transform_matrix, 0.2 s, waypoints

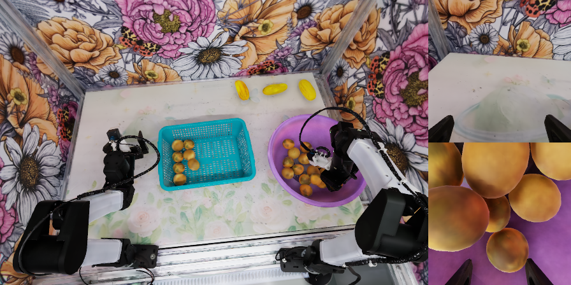R 240 -404 80, -25 -28 -93, 64 -76 5, 55. L 392 340 116, 95 22 -23, 23 -97 1, 93. Camera 45 4 822, 42 2 -91, 2 -100 -1
right matrix: 0.722 0.645 -0.250 0.240 0.585 -0.763 -0.276 -0.404 -0.368 0.053 -0.928 0.080; gripper: 0.055
left matrix: 0.224 0.232 0.947 0.392 0.065 -0.973 0.223 0.340 0.972 0.012 -0.233 0.116; gripper: 0.093

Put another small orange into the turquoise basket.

right matrix: 0.730 0.652 -0.203 0.245 0.596 -0.754 -0.277 -0.410 -0.334 0.081 -0.939 0.062; gripper: 0.056
left matrix: 0.224 0.232 0.947 0.392 0.065 -0.973 0.223 0.340 0.973 0.012 -0.233 0.116
